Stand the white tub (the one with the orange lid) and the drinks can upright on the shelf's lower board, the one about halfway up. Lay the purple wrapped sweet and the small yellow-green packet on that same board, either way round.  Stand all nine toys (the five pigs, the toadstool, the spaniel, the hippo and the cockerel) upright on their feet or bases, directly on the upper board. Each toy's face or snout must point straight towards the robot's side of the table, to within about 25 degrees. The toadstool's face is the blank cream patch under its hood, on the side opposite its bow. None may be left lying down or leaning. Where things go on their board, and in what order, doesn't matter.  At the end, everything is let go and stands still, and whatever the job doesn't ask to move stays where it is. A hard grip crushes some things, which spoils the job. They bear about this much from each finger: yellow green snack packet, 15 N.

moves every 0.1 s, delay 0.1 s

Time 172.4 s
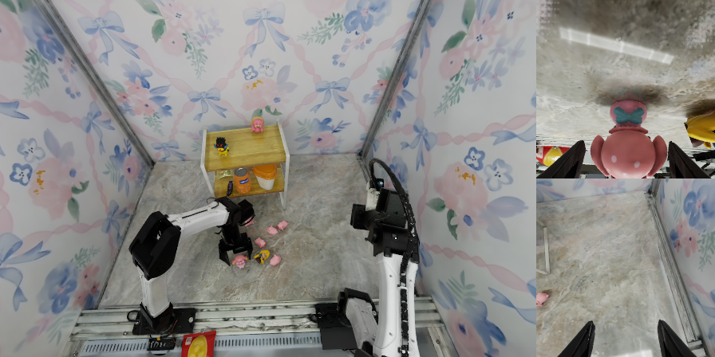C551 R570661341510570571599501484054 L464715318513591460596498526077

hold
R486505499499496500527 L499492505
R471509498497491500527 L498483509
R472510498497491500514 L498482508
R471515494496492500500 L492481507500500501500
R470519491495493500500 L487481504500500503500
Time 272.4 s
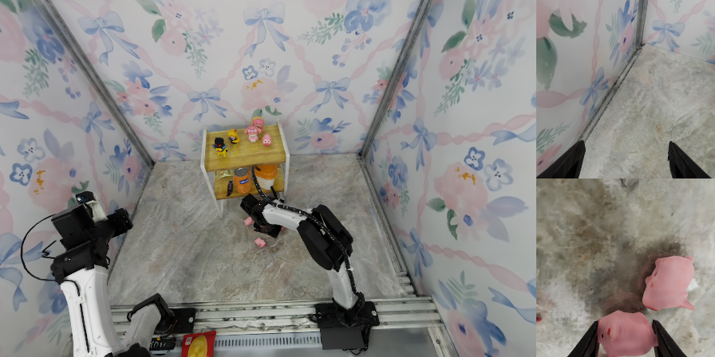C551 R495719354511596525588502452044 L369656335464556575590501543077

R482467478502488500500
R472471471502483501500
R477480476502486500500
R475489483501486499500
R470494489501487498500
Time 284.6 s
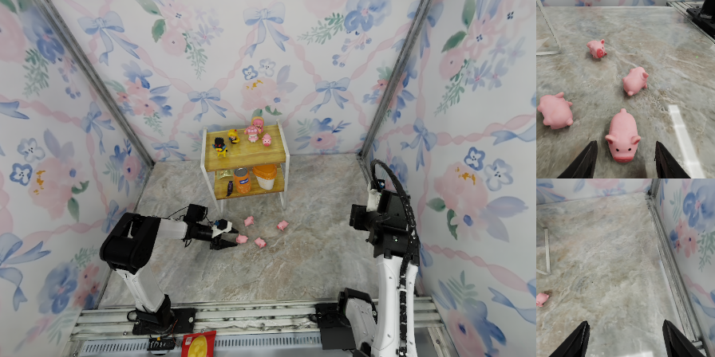C551 R570661341510569572599502484064 L461717343591540498497502400054

L508510502500497502500
L508511500500497502500
L506511501500497502500
L505511502500497503500
L506510503500497503500
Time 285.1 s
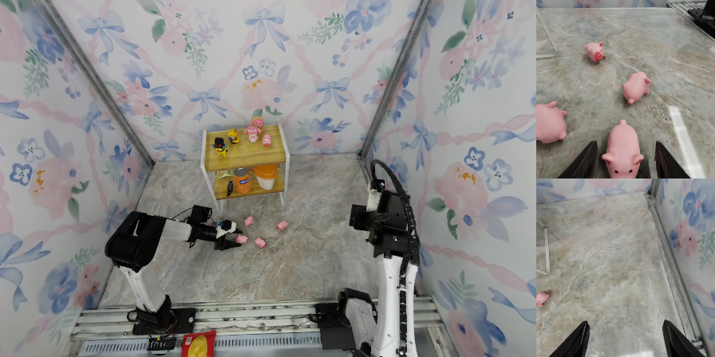C551 R570661341510569571599502484064 L464719343592539498497502400054

L505510503500497503500
L502508503500497503500
L499506504501496502500
L498505504501496502500
L498506503501497502500
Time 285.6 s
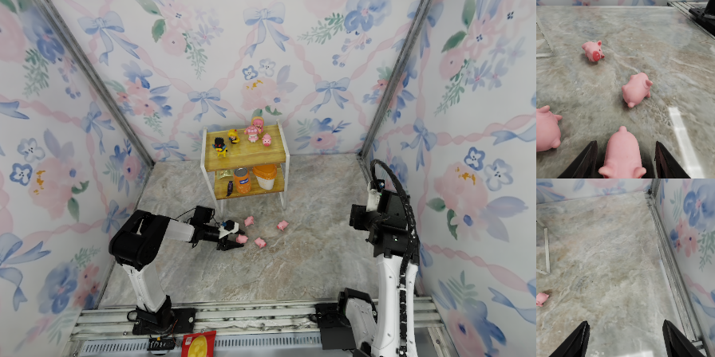C551 R570661341510569571599502484064 L467720344592540498497501400054

L498506502500497503500
L498506501500498503500
L498504500
L499503500
hold
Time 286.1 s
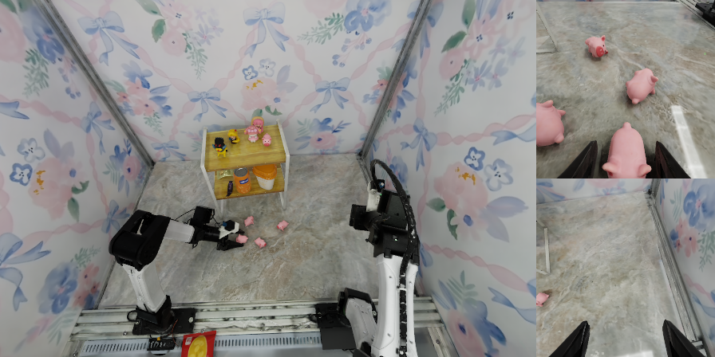C551 R570661341510569571599502484064 L466721344591542500499501400054

hold
hold
L500500499500500499495
L500500499500500499495
L500499499500500499494
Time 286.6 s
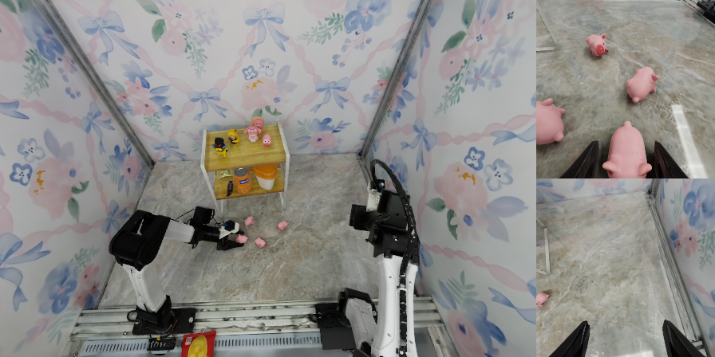C551 R570661341510569571599502484064 L466721344591542500500502400051

L501499500500500499494
L501498500500500499494
L500498500500500500494
L500499499500500500494
L500499499499500500494
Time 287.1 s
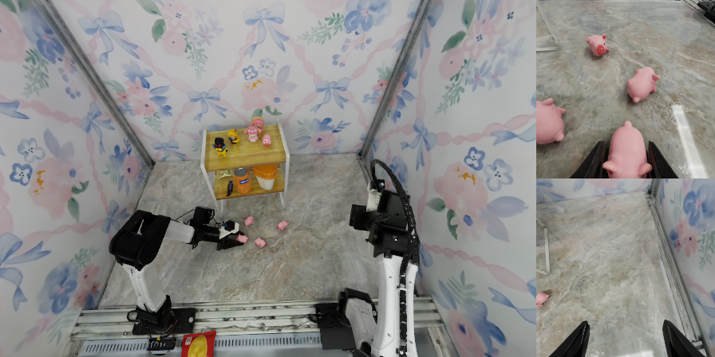C551 R570661341510569571599502484064 L466721344591542501500502400040

L500499499499500500494
L500499500500500500494
L500499500500501500494
L500499500500501500494
L500499500500500500494
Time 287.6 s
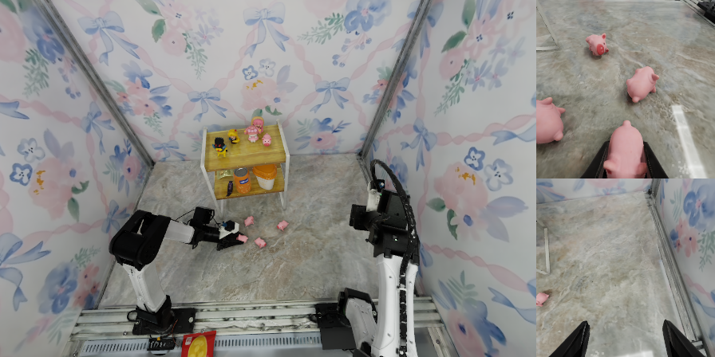C551 R570661341510569571599502484064 L466722344591542501500501400029

L501499500500500500494
hold
hold
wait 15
L498489502
L496478503
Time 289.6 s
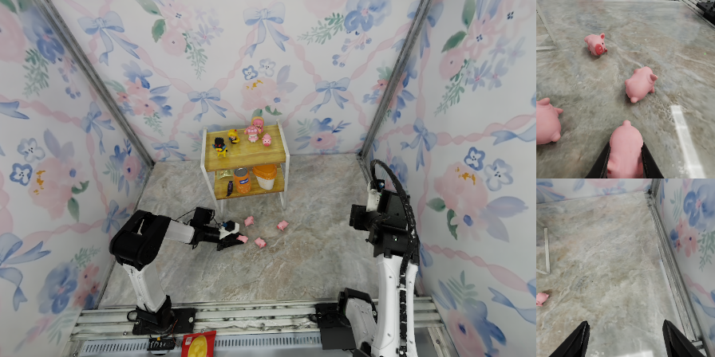C551 R570661341510569571599502484064 L466722344591542500500501400025

L496468504501499500500
L498464504501498501500
L498464502500494504500
L498465500498491506500
L497462500497486507500
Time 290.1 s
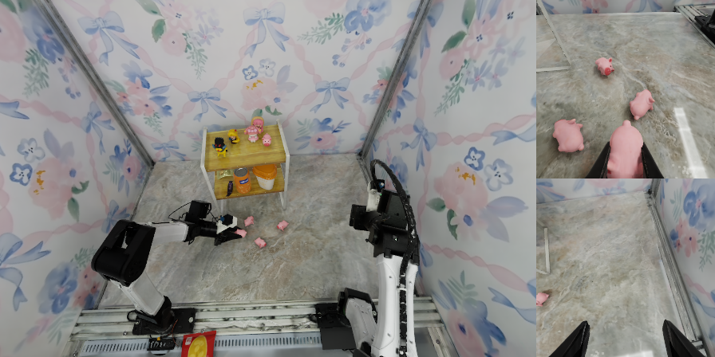C551 R570661341510569571599502484064 L466708345590543504502504400025

L497459498496484507500
L494455497495479507500
L492452497495475506500
L491450500495472505500
L490450505495470503500
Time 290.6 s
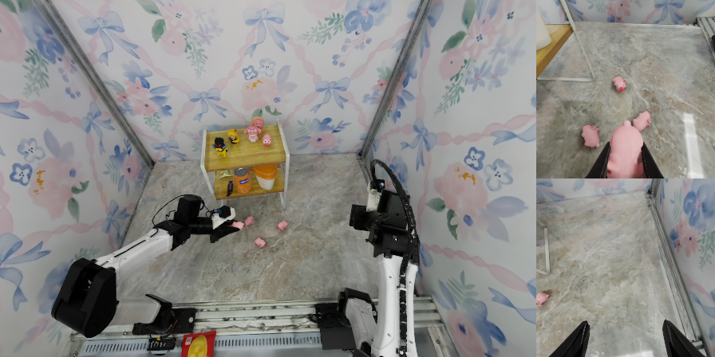C551 R570661341510569571599502484064 L465686342585547522522507403025

L490449514495469502500
L490448518496468501500
L492445524497468501500
L492443526498468500500
L493442532499468500500
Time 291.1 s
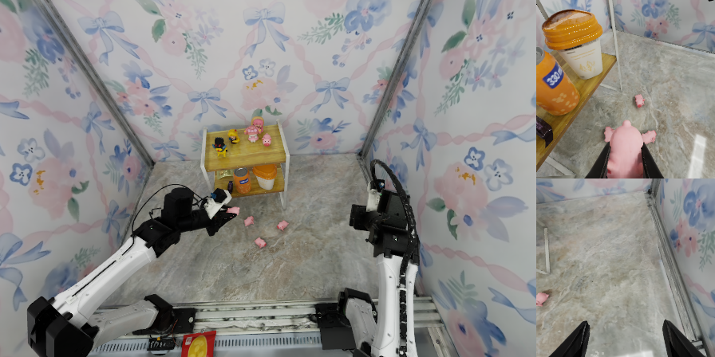C551 R570661341510569571599502484064 L465662344574547548551506414025

L494444535499467499500
L496452540498467499500
L496458543498467499500
L496465548498467499500
L497468550499467499500
